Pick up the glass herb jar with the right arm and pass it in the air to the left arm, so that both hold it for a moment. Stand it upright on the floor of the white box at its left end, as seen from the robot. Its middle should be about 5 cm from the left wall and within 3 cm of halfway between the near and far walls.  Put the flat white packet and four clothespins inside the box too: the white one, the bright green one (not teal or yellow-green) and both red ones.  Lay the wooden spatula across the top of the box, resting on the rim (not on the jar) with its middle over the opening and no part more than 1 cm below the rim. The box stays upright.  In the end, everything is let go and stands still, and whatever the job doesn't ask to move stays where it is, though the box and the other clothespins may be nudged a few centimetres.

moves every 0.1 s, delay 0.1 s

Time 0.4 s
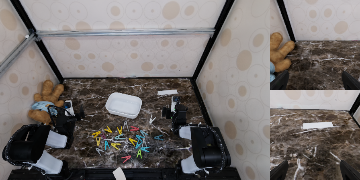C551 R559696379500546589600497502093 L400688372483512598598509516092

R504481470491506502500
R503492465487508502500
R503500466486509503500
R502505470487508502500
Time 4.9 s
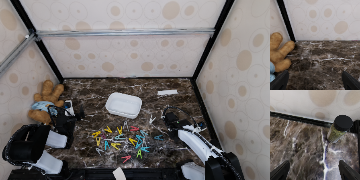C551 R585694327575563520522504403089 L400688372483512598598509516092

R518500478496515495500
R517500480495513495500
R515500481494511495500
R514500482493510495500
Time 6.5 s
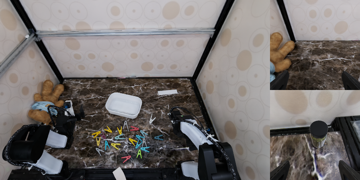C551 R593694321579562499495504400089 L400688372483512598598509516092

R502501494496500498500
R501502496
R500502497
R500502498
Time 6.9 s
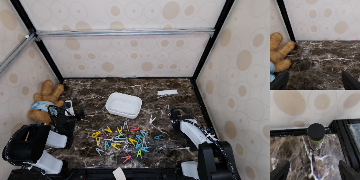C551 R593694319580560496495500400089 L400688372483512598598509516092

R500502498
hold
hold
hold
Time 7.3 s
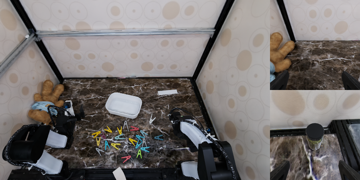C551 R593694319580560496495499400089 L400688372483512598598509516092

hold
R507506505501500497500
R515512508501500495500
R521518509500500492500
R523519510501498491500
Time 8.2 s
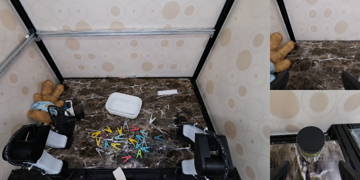C551 R604705317586549491492495400089 L400688372483512598598509516092

R521511515504497490500
R519508516505497491500
R516505516505497492500
R512501515505497494500
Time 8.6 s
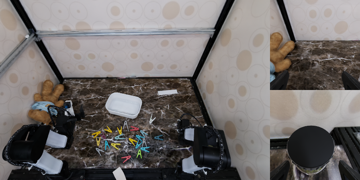C551 R609710317590543492493495400089 L400688372483512598598509516092

R509500512505498495500
R507500508505498495500
R506503504503499496500
R506503503503499496500
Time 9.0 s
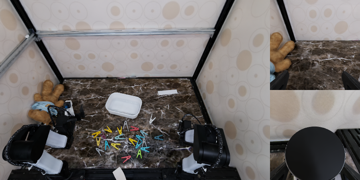C551 R610711317591540493494496400089 L400688372483512598598509516092

R506502504503499496500
R506501504504499496500
R505500506504499497500
R504498507504499498500
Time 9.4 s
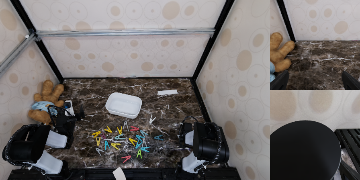C551 R611713315592538493494496400089 L400688372483512598598509516092

R503497508504499498500
R502497507503499499500
R502497506
R502498506
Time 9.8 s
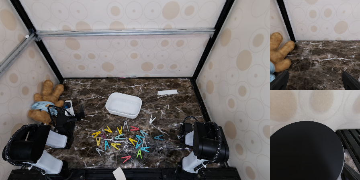C551 R612713316592538494495497400089 L400688372483512598598509516092

R502498505502500499460
R501498504502500499460
R501499503501500500460
R501499502501500500460
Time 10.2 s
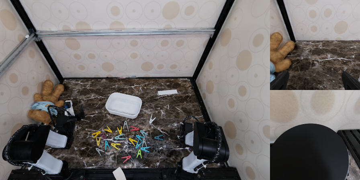C551 R612712317593537495495499400047 L400688372483512598598509516092

R500500502500500500460
R500500502500500500460
R500500502501500500460
hold
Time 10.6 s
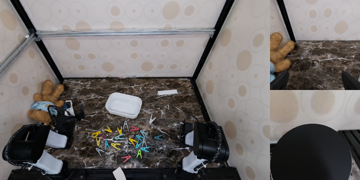C551 R612712317593537495495498400045 L400688372483512598598509516092

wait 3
R499489497
R499478494
R493470500501495500490
R486469506499491500490
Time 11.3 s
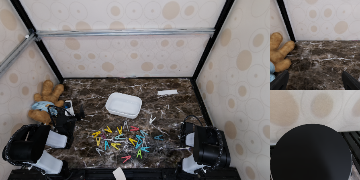C551 R612706317593536497495504400045 L400688372483512598598509516092

R475479512495483501490
R468485516493478501490
R464490516493476500490
R463493516493476500490
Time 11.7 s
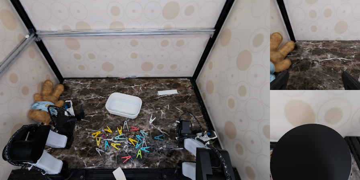C551 R603699324592536518517505402045 L400688372483512598598509516092

R463495516493476499490
R464494517495476499490
R464492518497476499490
R464492519497476499490
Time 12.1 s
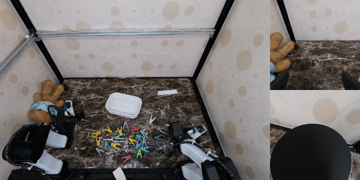C551 R591697331585536539541502409045 L400688372483512598598509516092

R463493520497475499490
R462494521496475499490
R460493522498474500490
R459493523498473500490
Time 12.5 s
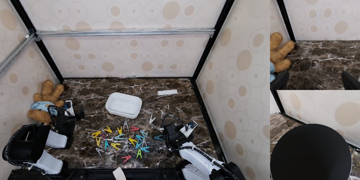C551 R578694338570536561566499425045 L400688372483512598598509516092

R458493524499472500490
R457493524499472500490
R455493525500471500490
R453491525501470501490
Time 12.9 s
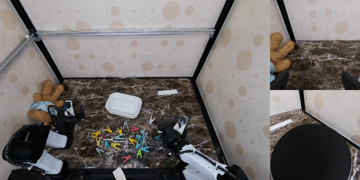C551 R566692345552537577583498445045 L400688372483512598598509516092

R451490525501469501490
R449489525502468502490
R447488526502468502490 L506499499499506500500
R445487526503467502490 L512498499497511499500
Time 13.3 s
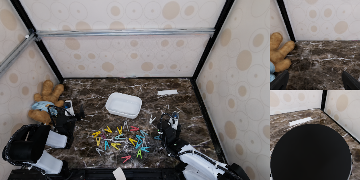C551 R555691351533539586594496466045 L401688372483512598598508516092

R444483527504467503490 L516487499495518499500
R442477528506466504490 L517477500494523500500
R441472529507466506490 L521473504493526500500
R441469529508466506490 L528480506491528500500
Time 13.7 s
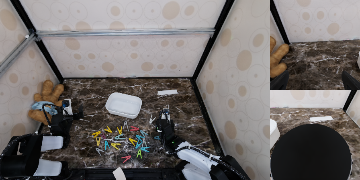C551 R540692357504544590600495498045 L403679373499512599600508500092

R441469528508466506490 L537497505487530501500
R440469527508465506490 L541504504486530501500
R441469525508465506490 L543504503488530501495
R443468523509465506490 L543501504491529501495
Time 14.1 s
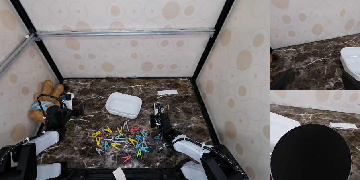C551 R526691365479545587597497525045 L412676376525521594596507473091

R444468521509465506490 L545502504492529501495
R445468520509465506490 L545501504492529502500
R445469519509464506490 L546498503494529502500
R445469518509464506490 L544496503495528502500
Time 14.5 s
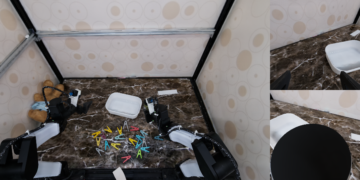C551 R515689371458545579588499547045 L422677380545528585587505452086

R446469516508464506490 L544498501495528502500
R447470514508464505490 L543498501495528502500
R449473511507463505490 L543498500495529503495
R451478509505464504490 L542497499496529503495
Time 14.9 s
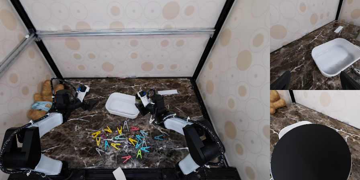C551 R500683380434541562568500573045 L437676384567533567570504428084

R454483506504464503490 L541498498496529503495
R457486503504464503490 L541499496495528502500
R461490500503463503490 L540499495495528503500
R465495498502463503490 L540498494495528503500
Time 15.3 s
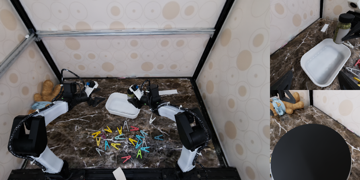C551 R488681386418541541545499589045 L449674388580537547549505413080

R470500495501464503490 L537497495496527503500
R475503491501466503490 L532498493495525502500
R482503487500472504490 L522500490495519501500
R487504486500474504490 L516500490495515500500
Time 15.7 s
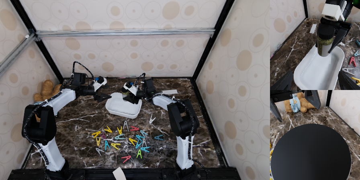C551 R480684389411542518519498598045 L460673391587541528527507404080

R491503487500476505490 L513498492495512500500
R492502490500478505490 L512496496496511499500
R494501489499481505490 L511496496496509499500
R495500488499484506490 L507498492496507498500
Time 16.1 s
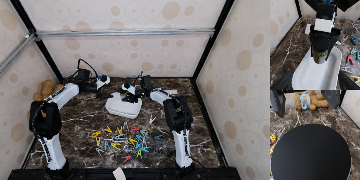C551 R478688390410543504504498600045 L463672392588543520519506402080

R496498490498485506490 L505498491496505498500
R496497492498486507490 L504498492496504497500
R497496495498487507490 L504497493497504497500
R498495492498489507490 L504496494497504497500
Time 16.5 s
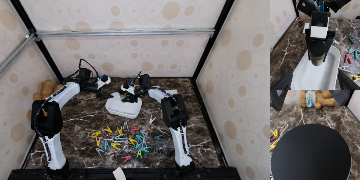C551 R477690391410544497495497600045 L463673392588544518518505402080

R498493490497491507490 L504496495497503497500
R498491489497492507490 L504497496498503497500
R497489490498493507490 L503499496498502498500
R497489491498494508490 L502499498
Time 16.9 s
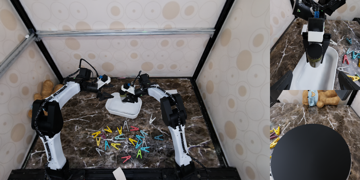C551 R477691390411544494492498600045 L464672391589542515515502401080

R497489491498494508490
R497490492498495507490
R498492494498496506490
R498494496498497504490
